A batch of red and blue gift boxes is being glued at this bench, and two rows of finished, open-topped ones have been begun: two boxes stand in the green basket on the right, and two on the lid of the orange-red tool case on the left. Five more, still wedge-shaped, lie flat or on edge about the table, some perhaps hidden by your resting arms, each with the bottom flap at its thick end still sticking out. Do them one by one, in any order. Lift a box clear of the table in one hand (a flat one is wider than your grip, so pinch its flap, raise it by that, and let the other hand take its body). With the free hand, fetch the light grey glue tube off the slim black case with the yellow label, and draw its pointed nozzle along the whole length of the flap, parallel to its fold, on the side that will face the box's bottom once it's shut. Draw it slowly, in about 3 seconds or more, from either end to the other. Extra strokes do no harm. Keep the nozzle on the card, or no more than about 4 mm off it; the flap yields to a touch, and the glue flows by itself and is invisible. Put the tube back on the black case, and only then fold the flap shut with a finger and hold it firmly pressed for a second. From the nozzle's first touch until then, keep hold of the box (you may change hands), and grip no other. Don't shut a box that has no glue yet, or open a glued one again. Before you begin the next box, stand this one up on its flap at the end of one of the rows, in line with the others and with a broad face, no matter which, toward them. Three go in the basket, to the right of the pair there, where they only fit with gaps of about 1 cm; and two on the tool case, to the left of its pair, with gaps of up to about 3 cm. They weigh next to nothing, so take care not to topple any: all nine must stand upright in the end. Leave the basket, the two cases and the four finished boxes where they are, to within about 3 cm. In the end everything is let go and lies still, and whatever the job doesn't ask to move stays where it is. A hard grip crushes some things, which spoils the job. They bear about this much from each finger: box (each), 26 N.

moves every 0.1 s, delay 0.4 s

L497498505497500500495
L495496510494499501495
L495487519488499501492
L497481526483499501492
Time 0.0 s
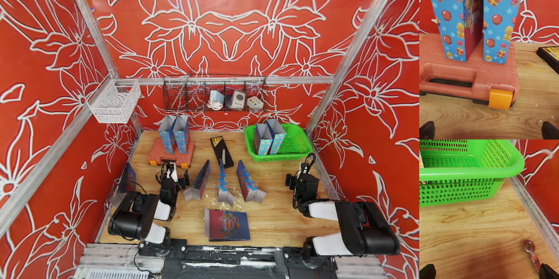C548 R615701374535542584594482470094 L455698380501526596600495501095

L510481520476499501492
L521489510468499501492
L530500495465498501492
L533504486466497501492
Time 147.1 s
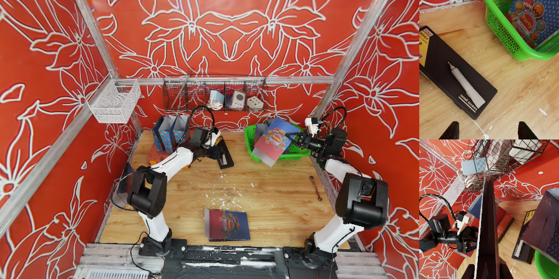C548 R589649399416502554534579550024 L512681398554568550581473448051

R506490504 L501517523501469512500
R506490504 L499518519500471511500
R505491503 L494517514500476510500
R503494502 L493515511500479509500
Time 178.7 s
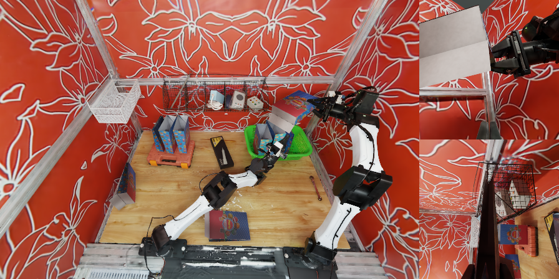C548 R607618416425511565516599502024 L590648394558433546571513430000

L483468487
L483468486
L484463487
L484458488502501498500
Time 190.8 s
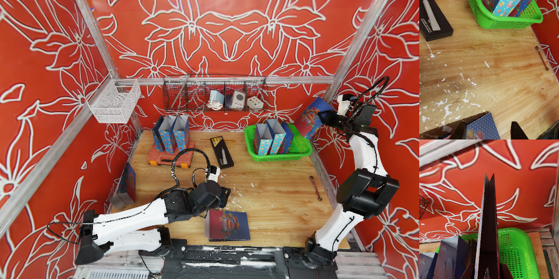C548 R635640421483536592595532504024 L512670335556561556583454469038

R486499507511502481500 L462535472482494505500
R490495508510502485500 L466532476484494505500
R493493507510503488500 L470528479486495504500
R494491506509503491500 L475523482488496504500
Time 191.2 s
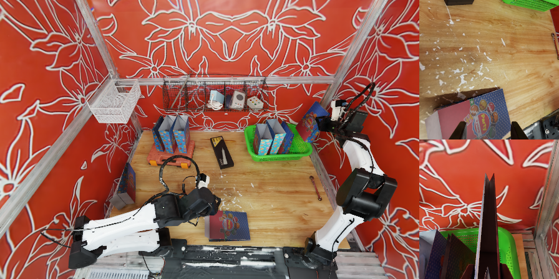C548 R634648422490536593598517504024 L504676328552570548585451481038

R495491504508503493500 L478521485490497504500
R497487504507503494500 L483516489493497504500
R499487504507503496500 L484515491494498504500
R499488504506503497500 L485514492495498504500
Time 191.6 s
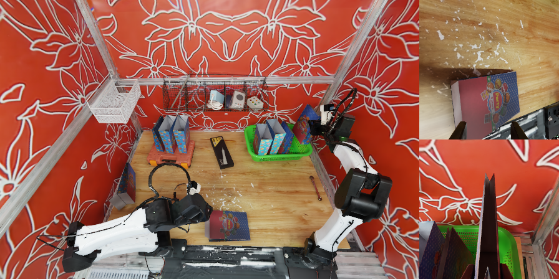C548 R628653423492534594600505507024 L496682322550577540585449492038

R499492504505502498500 L485514492495498503500
R498494505505502498500 L485514493495498503500
R498496505505502498500 L485514493495498503500
R498496505504502498500 L487512494497498503500
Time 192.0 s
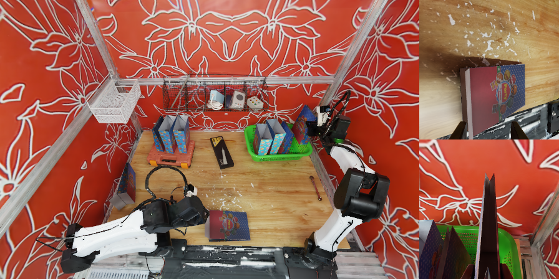C548 R627654424494532595600500506024 L492685318548580535586449497038

R499496505504502498500 L488511496498498503500
R500495505504502499500 L490509498499498503500
R501496504503502499500 L491509499499499503500
R501497504503502499500 L491508500500499503500
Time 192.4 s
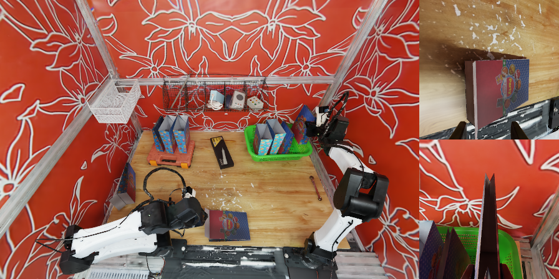C548 R626655424494531595600500507024 L491686317548582532586449499038

R501497504502502499500 L492508499500499503500
R501497504502502499500 L493507499
R501497504502502500500 L495504501
R501497504502502500500 L497502502
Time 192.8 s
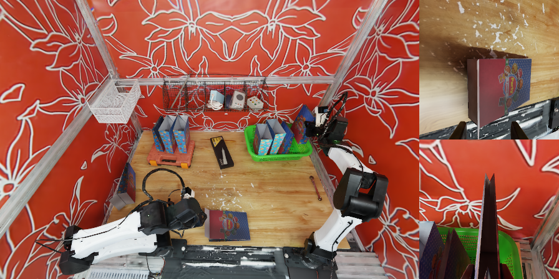C548 R625654425494530595600499507024 L490687316547582531586450501038

R501498503 L499500502
R501500502
R501501502
R501502501
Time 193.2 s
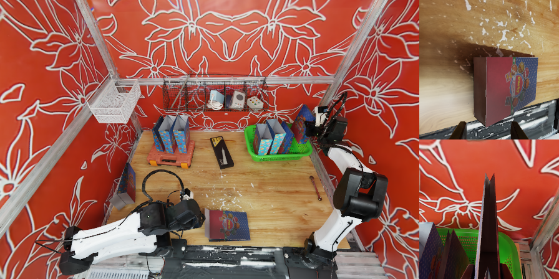C548 R625654425495529596600498506024 L488689316546583531587452502038

R500503501
R500503501
R500503501
R500503501
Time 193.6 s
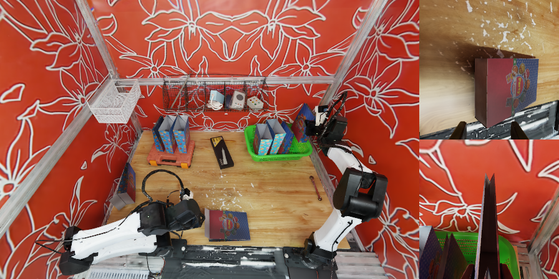C548 R626653426496527596600497505024 L488689316545583532588452502038

R500502501
hold
hold
hold
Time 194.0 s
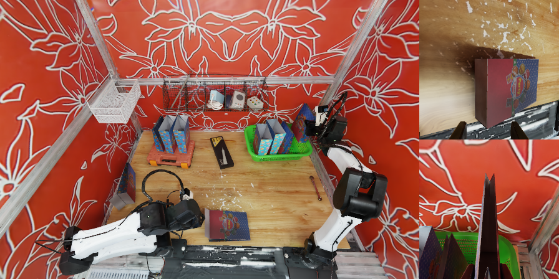C548 R626653426496528596600498505024 L488689316545583532588452502038

hold
R499504500
R499510501
R498521502
R496532503
R495540504
R496538504
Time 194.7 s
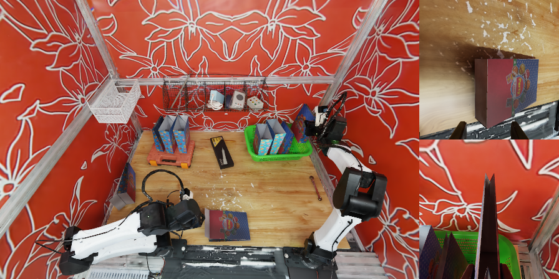C548 R626654426496528596600498505024 L488689316545583532588452502038

R497534504
R498530504
R498528504
R497528503
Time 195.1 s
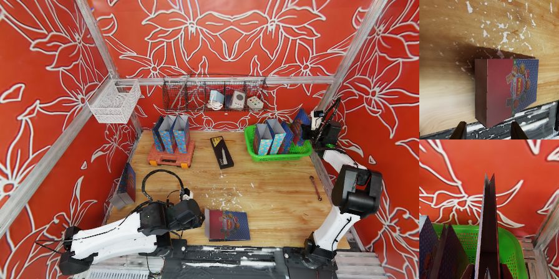C548 R624665427495530595600499506024 L488689316545583532588452502038

R498524502
R499520501
R500515500
R500512499
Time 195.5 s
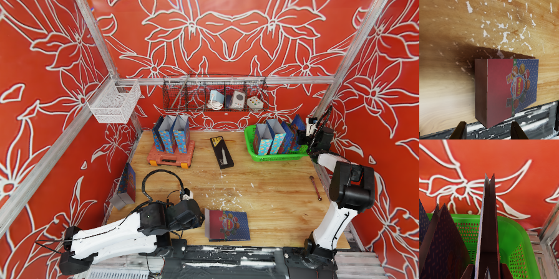C548 R623675428495530595600499505024 L488689316545583532588452502038

R497510498
R495508498
R493506498
R492505498
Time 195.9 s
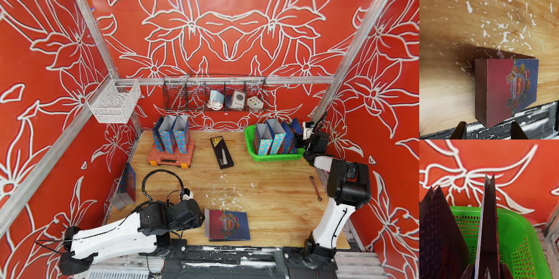C548 R623681429495529596600498505024 L488689316545583532588452502038

R492506497
R492507497
R492506497
R492504497
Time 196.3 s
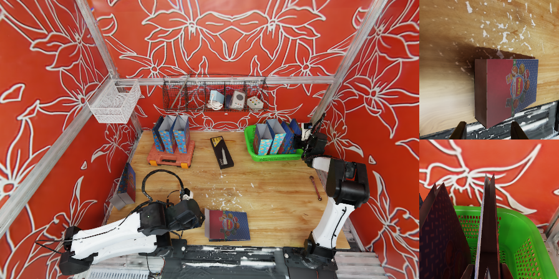C548 R621682429495527596600498506024 L488689316545583532588452502038

R492504496
R493503496
R495503496
R496503497
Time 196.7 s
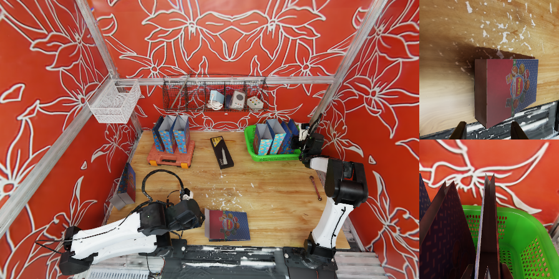C548 R618683429495527596600498506024 L488689316545583532588452502038

R498502497
R499502497
R500502497
R500502496
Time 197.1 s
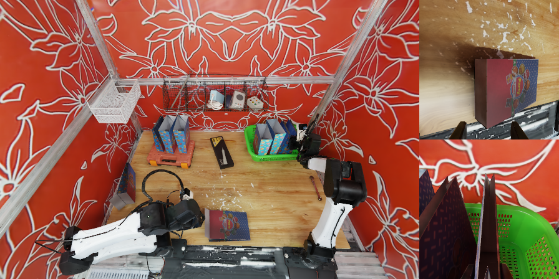C548 R615684429495528596600498505024 L488689316545583532588452502038

R500503496
R500503496
R500501497
hold
hold
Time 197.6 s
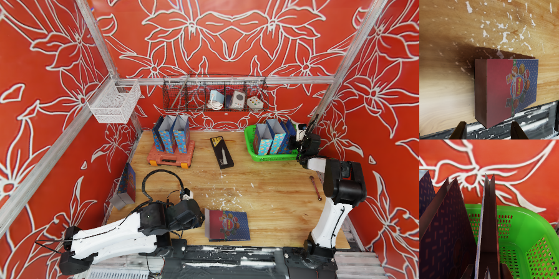C548 R615684429496528596600498505024 L488689316545583532588452502038

R500499499499500501514
R500499499499500501514
R500499499499500501509
hold
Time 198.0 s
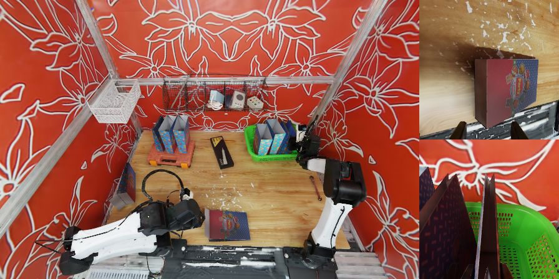C548 R615685429496528596600498505024 L488689316545583532588452502038

hold
R500498500
R500492499
R500487498
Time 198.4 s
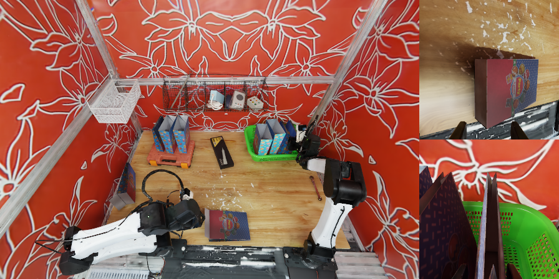C548 R615685428496528596600499505036 L488689316545583532588452502038

R500475495
R501467493
R501463488500500500500
R502463484
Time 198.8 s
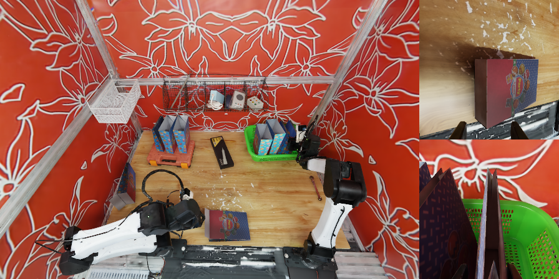C548 R615685428496530595600499505036 L488689316545583532588452502038

R503473475495500499500
R503484470493500499500
R503496468491500499500
R505506476491500499500
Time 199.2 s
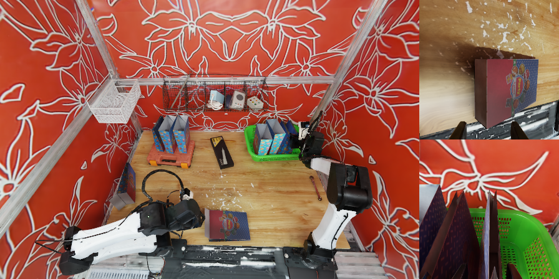C548 R614674424496528596600499505036 L488689316545583532588452502038

R505511480491500499500
R504511483492499499500
R503509483493499499500
R503504486495499499500
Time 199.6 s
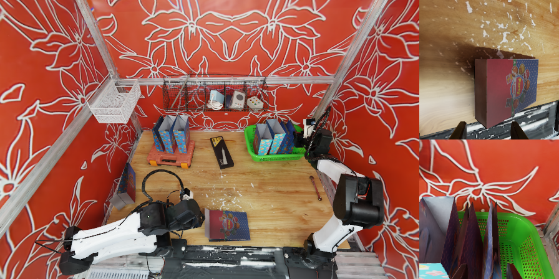C548 R614666417496531595600499504036 L488689316545583532588452502038

R502502488497499499500
R502503489497498499500
R502504490497498499500
R502503491497498499500
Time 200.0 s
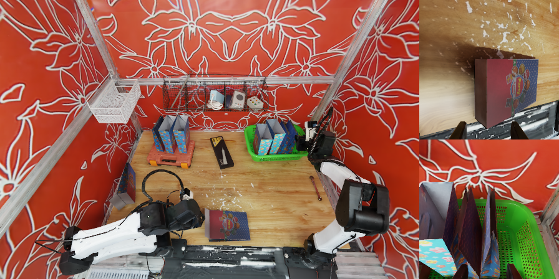C548 R615667411497537593600499503036 L488689316545583532588452502038

R501502492497498499500
R501502494
R502502496
R502503498
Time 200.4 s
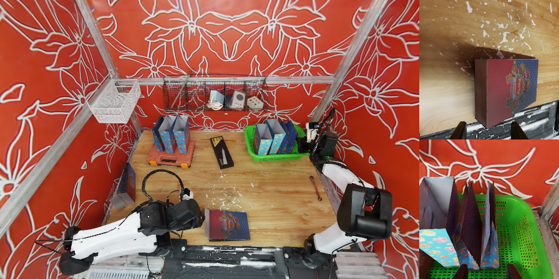C548 R615667408497540592600499503036 L488689316545583532588452502038

R501503499
R501502500
hold
R501502500
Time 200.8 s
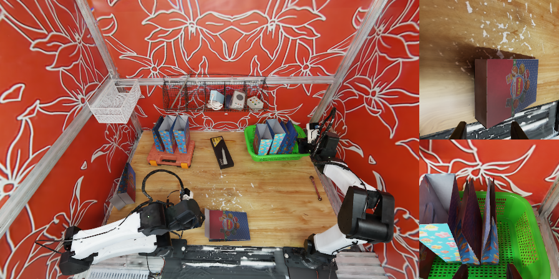C548 R615667406497541591600499504036 L488689316545583532588452502038

hold
hold
hold
hold
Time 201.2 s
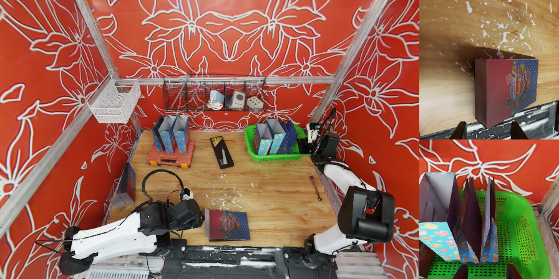C548 R616667406497541591600498504036 L488689316545583532588452502038

R500502500
hold
hold
hold
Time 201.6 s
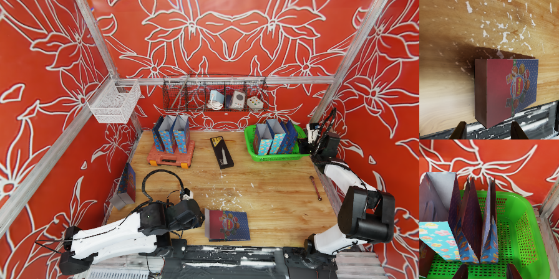C548 R615667406496541591600498505036 L488689316545583532588452502038

hold
L502506500500500498500
L504511501500500497500
L509520502500501496500
L514522503500501494500
L518521505501500494500
L521518506501500494500
L521512506501500495500
L519510505501500495500
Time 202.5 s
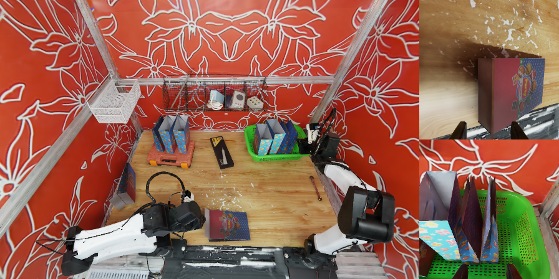C548 R615667406496542591600498505036 L489696316545584531588452502038

L515504504502500495500
L512501503501500495500
L508498502501500496495
L506497501501500497495
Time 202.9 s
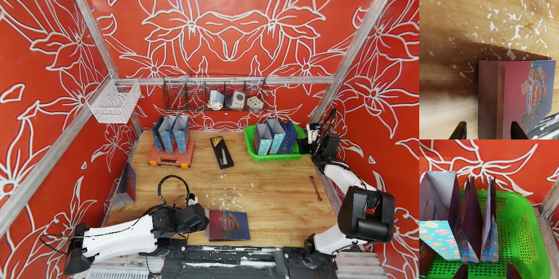C548 R615667406496542591600498505036 L493703317545584531587452502038

L503498500501500498494
L502499500500500499494
L501499500500500499494
L501499500500500499494
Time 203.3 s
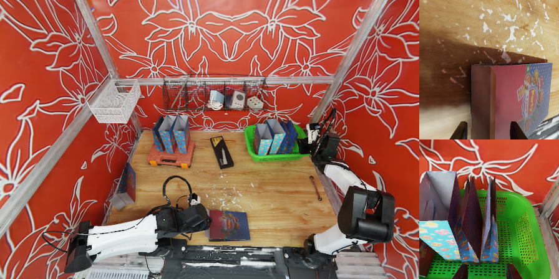C548 R615667406496542591600498505036 L495704318548582531586449502035

L501499500500500499494
L501500500500500499494
L500500500500500500494
L500500500500500500494
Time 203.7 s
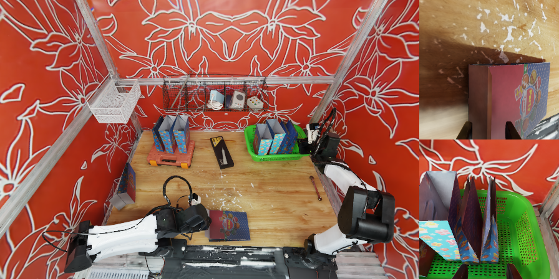C548 R615667406496542591600498505036 L496704318549582531586448502027

L500499500500500500494
L500499500500500500494
L500499500500500500495
L500499500500500500495
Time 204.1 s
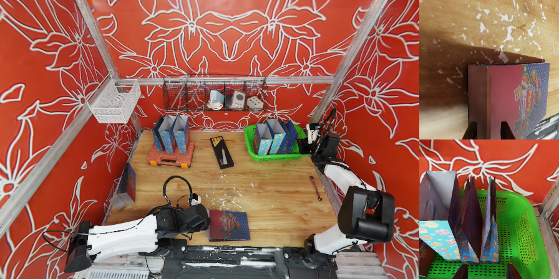C548 R615667406496542591600498505036 L496704318549581532585448502019

L500499500500500500495
hold
hold
hold
